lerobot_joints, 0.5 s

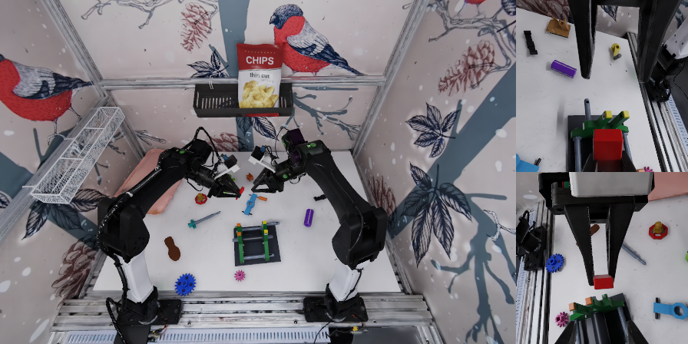R joints 19 102 103 -70 -52 -42, 315 -52 284, -6 82 -57, 94 -15 -31, 32. L joints -22 110 101 -66 62 51, 314 14 248, -23 -86 -46, -94 7 33, 17. Camera -127 -58 881, 64 0 -77, -1 -100 -1
{"right_j1.pos": 19.4, "right_j2.pos": 102.1, "right_j3.pos": 103.2, "right_j4.pos": -70.2, "right_j5.pos": -51.6, "right_j6.pos": -42.3, "right_grip.pos": 33, "left_j1.pos": -22.2, "left_j2.pos": 109.8, "left_j3.pos": 101.3, "left_j4.pos": -66.2, "left_j5.pos": 61.8, "left_j6.pos": 51.3, "left_grip.pos": 17}

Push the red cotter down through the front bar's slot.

{"right_j1.pos": 19.9, "right_j2.pos": 102.8, "right_j3.pos": 103.3, "right_j4.pos": -69.1, "right_j5.pos": -53.9, "right_j6.pos": -42.4, "right_grip.pos": 33, "left_j1.pos": -22.5, "left_j2.pos": 109.7, "left_j3.pos": 101.1, "left_j4.pos": -65.0, "left_j5.pos": 65.0, "left_j6.pos": 51.4, "left_grip.pos": 0}
